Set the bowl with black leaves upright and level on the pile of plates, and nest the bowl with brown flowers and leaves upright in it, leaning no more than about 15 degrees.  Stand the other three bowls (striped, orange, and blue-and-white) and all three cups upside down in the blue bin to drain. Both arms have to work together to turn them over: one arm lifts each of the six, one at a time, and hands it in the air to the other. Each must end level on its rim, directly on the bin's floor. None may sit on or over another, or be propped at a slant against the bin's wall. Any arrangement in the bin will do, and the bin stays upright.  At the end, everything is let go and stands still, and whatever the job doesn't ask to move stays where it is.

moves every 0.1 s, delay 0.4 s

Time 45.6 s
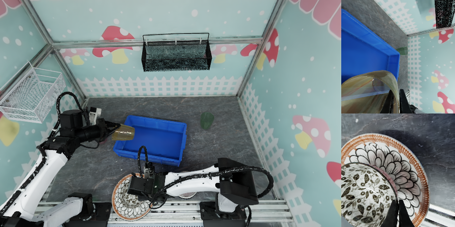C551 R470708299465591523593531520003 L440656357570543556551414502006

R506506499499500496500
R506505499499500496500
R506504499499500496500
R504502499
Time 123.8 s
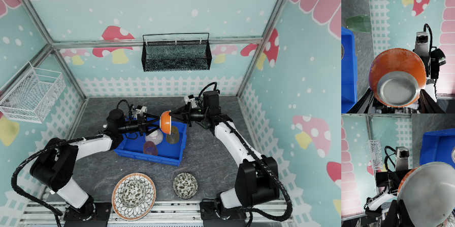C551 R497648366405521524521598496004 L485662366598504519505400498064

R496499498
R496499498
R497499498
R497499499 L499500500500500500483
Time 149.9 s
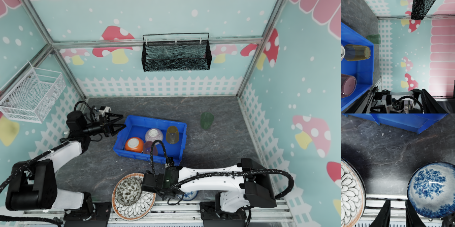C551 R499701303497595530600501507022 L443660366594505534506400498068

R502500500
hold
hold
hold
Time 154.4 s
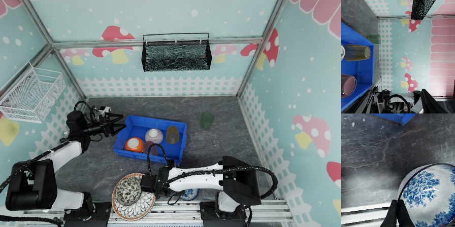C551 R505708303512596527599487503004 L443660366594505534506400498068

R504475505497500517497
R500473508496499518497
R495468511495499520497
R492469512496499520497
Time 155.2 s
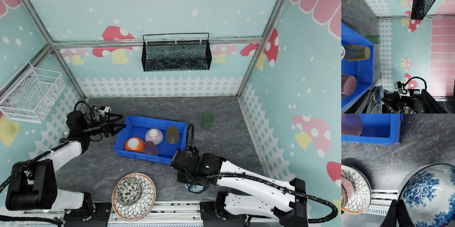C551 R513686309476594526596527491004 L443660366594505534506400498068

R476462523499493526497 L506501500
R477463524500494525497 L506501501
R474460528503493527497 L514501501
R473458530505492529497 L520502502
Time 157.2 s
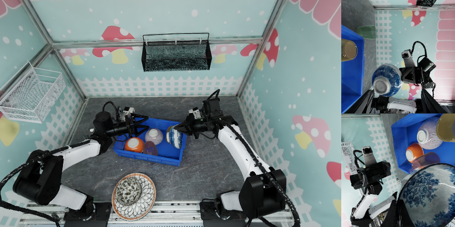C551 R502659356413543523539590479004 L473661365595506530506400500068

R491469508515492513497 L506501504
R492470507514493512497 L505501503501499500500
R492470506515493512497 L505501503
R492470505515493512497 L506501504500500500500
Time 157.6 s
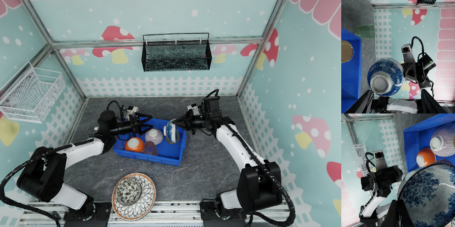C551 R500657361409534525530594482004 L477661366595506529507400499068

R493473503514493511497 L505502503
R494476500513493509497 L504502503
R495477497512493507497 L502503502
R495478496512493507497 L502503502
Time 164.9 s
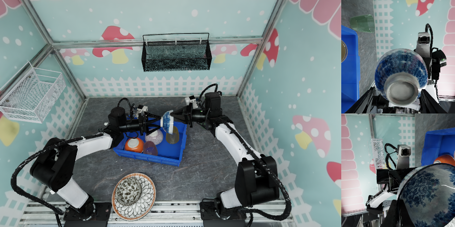C551 R498648366404517522517599497004 L486663367598508519509400500067

L494495497
L494496498
L496498499
L499502500
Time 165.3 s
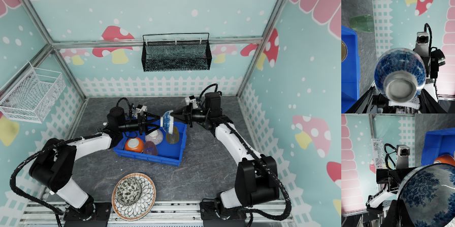C551 R498648366404517522517599497004 L485663366598508518508400499067

L500503500
L500502500
L500502500
hold
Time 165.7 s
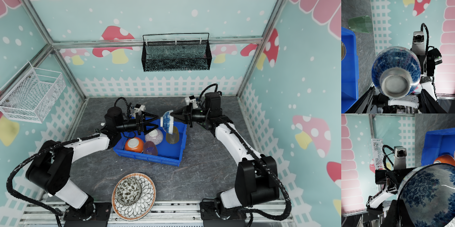C551 R498648366404517522517599497004 L483661366598507519508400498067

hold
hold
L499500502500499500500
L498500503500497500500
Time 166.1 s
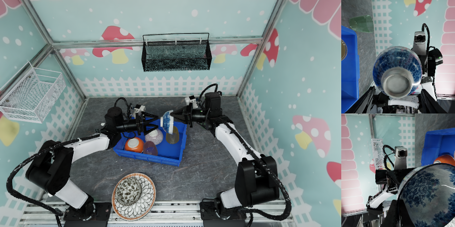C551 R498648366404517522517599497004 L483661366598508519508400499067

L501500503
L504500503
L507498504500498499500
L510498504500499499500
L511498504500500499500
L514498504
L515498505500501499500
L514497507
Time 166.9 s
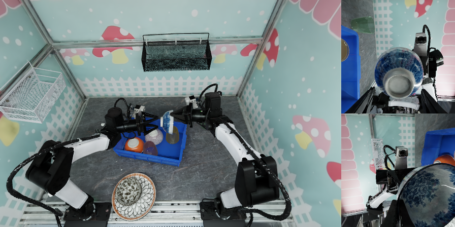C551 R498648366404517522517599497004 L483662366598508520508400499067

L511496508
L508496507
L507496507501499499485
L507496507501499499485
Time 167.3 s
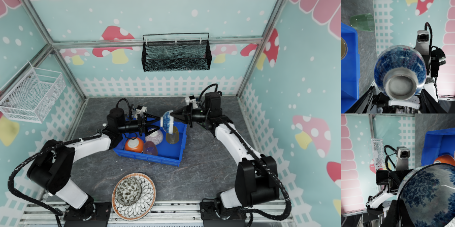C551 R498648366404517522517599497004 L485663365598509519509400500067

L507496507501499499492
L506498506
L503499503
L501498502
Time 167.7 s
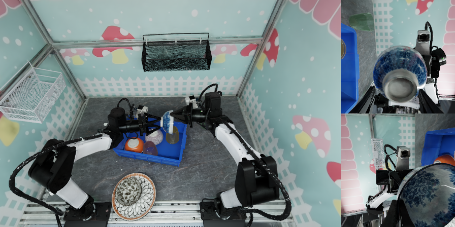C551 R498648366404517522517599497004 L486662365598508518509400499057

L501498501500500499479
L501499501501500500479
L500501500500500500486
L500501500500500500486
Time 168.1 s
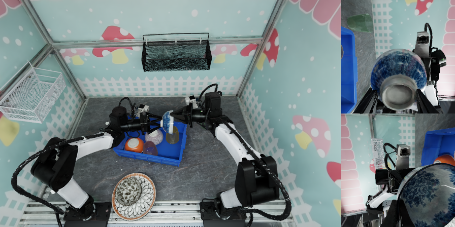C551 R498648366404517522517599497004 L488662367598508518508400499053

L500501500500500500486
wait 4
R500500500500500500521
R500501500500500500521
R500501500500501500515
R501503501 L499496499
R501503501 L499495498
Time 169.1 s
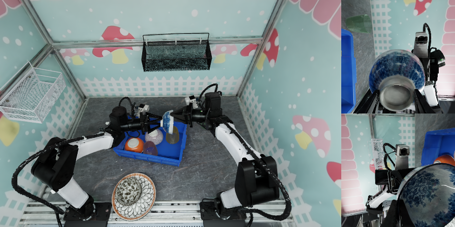C551 R498648366404517522517599497006 L488661367598507519508400498046

R501503501 L499496498
R511501499500505500500 L500497497502500502490
R522499496501508500500 L500498496502499505490
R533501498503511496500 L501499493504498510490
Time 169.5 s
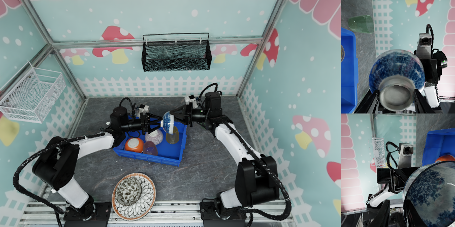C551 R498648366404516522516599498023 L488663367598508519508400499046

R540501503506514493500 L500499493506496513490
R538509510508514487500 L499501494507495517490
R533520515506513483500 L499503493508496519490
R529530520504513479500 L500499493510497520490
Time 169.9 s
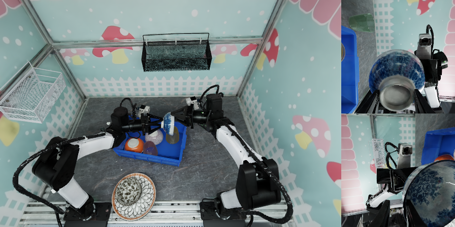C551 R502648364405516526516599497024 L489663366598511518511401499046

R529533524504513476500 L499496493511497520490
R529538527503513474500 L498495492512498520490
R529541528502512472500 L497496492512499521490
R530542527501511470500 L497497492512499522490
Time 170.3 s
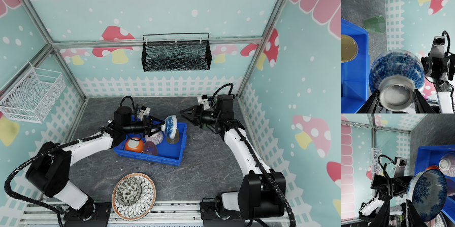C551 R510647366410521538525597505024 L490667364594526522527404497046

R531540527501510469500 L497496492512500522490
R532539525501509468500 L496496492512500522490
R532540524501508468500 L495495493512501522490
R532539523500507467500 L494495494512501522490
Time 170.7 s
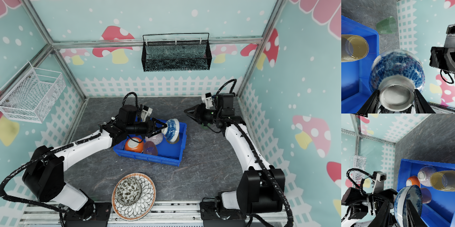C551 R517654374421537549546588509024 L491668361586543526547412490046

R530539522499506467500 L494496494512502523490
R529537522499505467500 L494500495511503523490
R530536520498505467500 L494504496510504524490
R531536520497504467500 L495509497508504525490
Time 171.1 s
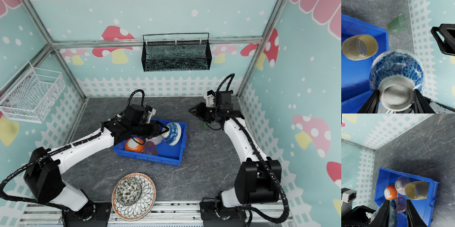C551 R524663382438554557569572508024 L492669358575559530565426482046

R532535520496503466500 L494512496508504525490
R532536520495502466500 L494512496508504525490
R532537519495502466500 L493512496508504525490
R526529511495502474500 L493508499506502519490
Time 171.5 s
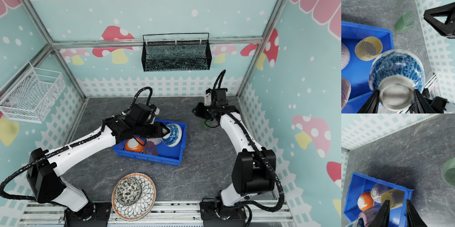C551 R531671389457567560587549506024 L492667356563570534577443472046

R523528508494502478500 L492510501504501517490
R521525508494502480500 L492512501503501516490
R520525509494502482500 L494512502503501515490
R517525506493501484500 L495510501503501513490
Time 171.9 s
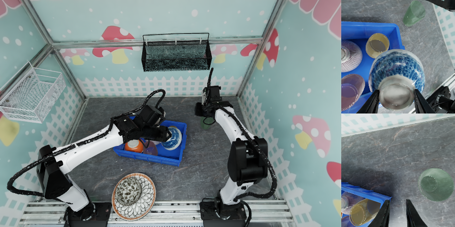C551 R538681396481578560598520506024 L493671353547580536586466463046

R515524503493501488500 L494508501502500510490
R511521501494501491500 L495506503501500508490
R509520500494502493500 L495505503501500507490
R508520500494502495500 L496506503501500506490
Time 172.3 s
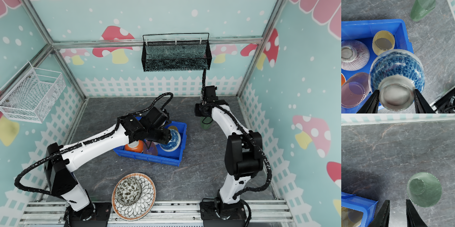C551 R541685399490580559600508505024 L493674353539584537589476461046

R507521501493502495500 L496506502500500506490
R507520501493502495500 L497506502500499506490
R508518501494502495500 L497506502500499506490
R507515498494501496500 L497504501500499505490
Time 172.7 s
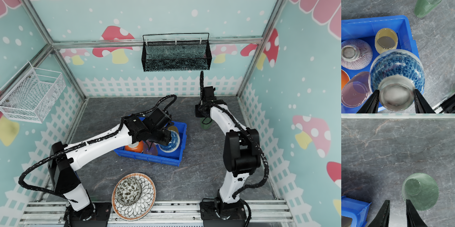C551 R543688400495582557600503505024 L492676353534586538590482461046

R507513497495501496500 L496502501500500504490
R507512497495501496500 L496501502501499503490
R507512497495501496500 L496500502
R507512497495501496500 L496500502
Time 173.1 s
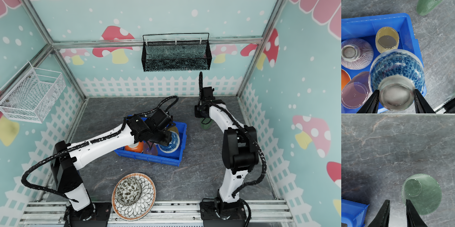C551 R543691401496583555600502505024 L493678353532587537590484461046

R507512497495501496500 L496501501
R507511497495501497500 L497501501
R505508497497501498500 L498501500
R504503498
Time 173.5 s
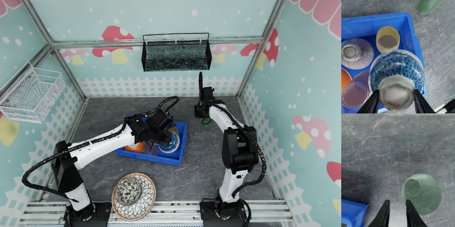C551 R543691401496583555600501505024 L492678353530587538591485461046

R503500499
R502500499
hold
hold
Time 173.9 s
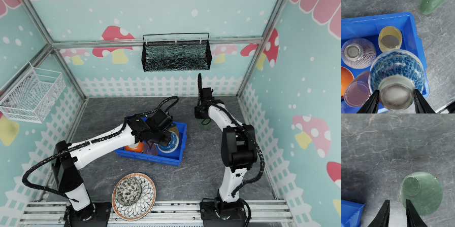C551 R544694400498585552600499505024 L491678354529588538591487461046

R501506501498500500500 L501504499498500501490
R501511503497501500500 L502509499497500503490
R502517505495501499500 L502519499495500505490
R502521506495501499500 L502527498493500507490
R502520506495501499500 L502534497493500508490
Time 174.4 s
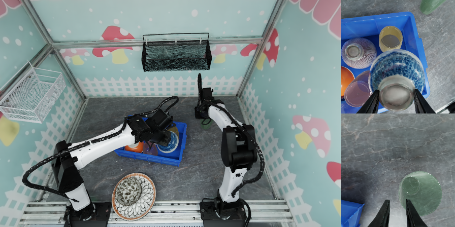C551 R544694400499586552600499505024 L491678354528588538591487461046

R502518505496501500500 L503537496493501508490
R502514505497501500500 L503537496493501508490
R502512505 L503535497493500507490
R502508504 L502524498495500505490
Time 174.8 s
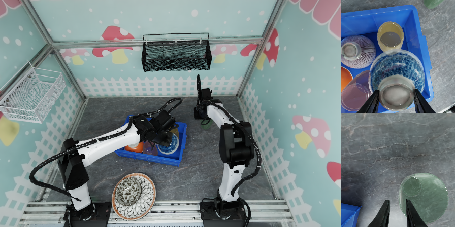C551 R544700401500588547600498505024 L493685354523591534592491461046

R502504504499500500492 L501520497496500504490
R501501504500500500492 L501518497496500504490
R502500504 L501518497496500504490
R502502501500501501493 L500519496496500504490
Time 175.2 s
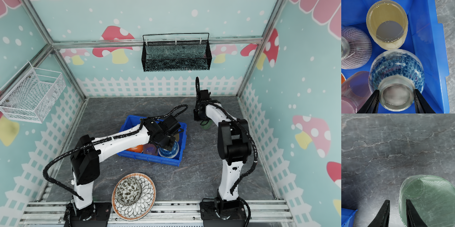C551 R545704402500590544600497505024 L494696354515595528592497461046

R502502501500501501493 L498517495496500504490
R501502501 L498514495496500503490
R500502501 L498512496497500503490
R499502501500500500491 L498512496497500503490
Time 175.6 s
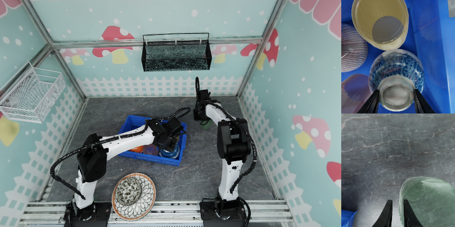C551 R545704403500590544600497505015 L495700354513596526592498461046

R499500501500500500491 L498512496497500503490
L499512496497500503490
L498510496497500502490
L497507496497500502490
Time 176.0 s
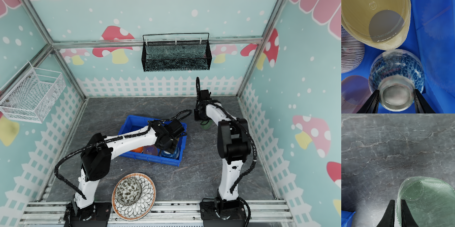C551 R545705403501590544600497504007 L496704354511596525592500460046

L496507495497499502490
L497507495497500502490
L496507495497500502490
L496507495497499502490
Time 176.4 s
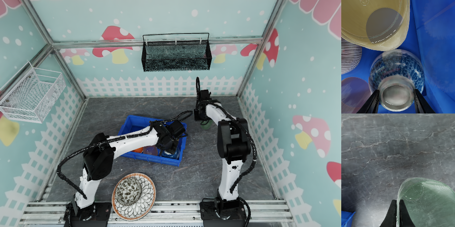C551 R545705403501590544600497504005 L496706354510597524592500460046

L496507495497499502490
L496507495497500502490
L496507495497500502490
L496507495497500502490
L496506495497500502490
L496506495498500502490
L496506495
L497506496
L497506496
L497506496
L498505497
L498505497
L497505497
L497505497
L497505497
L498505497
L497504497
L497504497
L497504497
L497504497
L497504497498500501514
